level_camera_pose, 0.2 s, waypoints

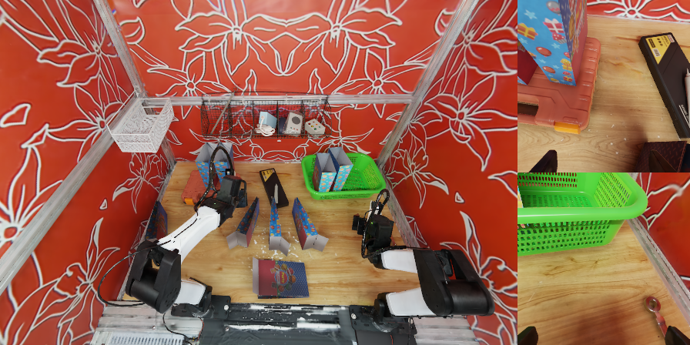R 446 804 468, 35 42 83, 94 -18 -31, 94. L -114 718 534, 3 66 75, 100 -5 1, 65. Camera 881, -2 74 67, 100 2 0
R612701367535542583594482469094 L471680384503566575600495501065

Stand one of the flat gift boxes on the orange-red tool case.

L479678379499580560600497506058
